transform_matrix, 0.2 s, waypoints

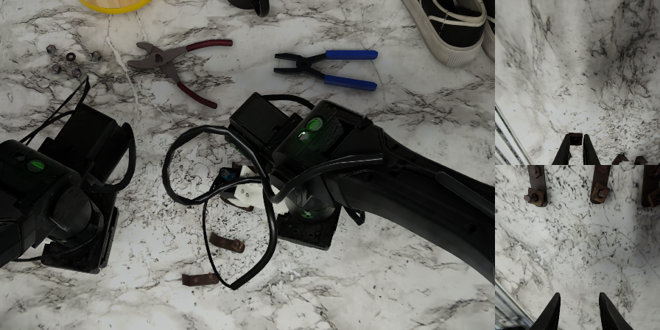R 214 -57 70, -2 -4 -100, 96 -26 -1, 37. L 186 211 76, 3 -1 -100, 99 -16 3, 12. Camera -1 9 858, 35 2 -94, 1 -100 -1
right matrix: 0.264 0.964 -0.020 0.214 0.964 -0.265 -0.036 -0.057 -0.041 -0.010 -0.999 0.070; gripper: 0.037
left matrix: 0.158 0.987 0.028 0.186 0.987 -0.158 -0.009 0.211 -0.005 0.029 -1.000 0.076; gripper: 0.012

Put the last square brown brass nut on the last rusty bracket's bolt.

right matrix: 0.709 0.705 -0.006 0.260 0.705 -0.709 -0.001 -0.128 -0.005 -0.004 -1.000 0.081; gripper: 0.038
left matrix: 0.471 0.881 0.051 0.183 0.882 -0.468 -0.059 0.125 -0.028 0.073 -0.997 0.079; gripper: 0.000
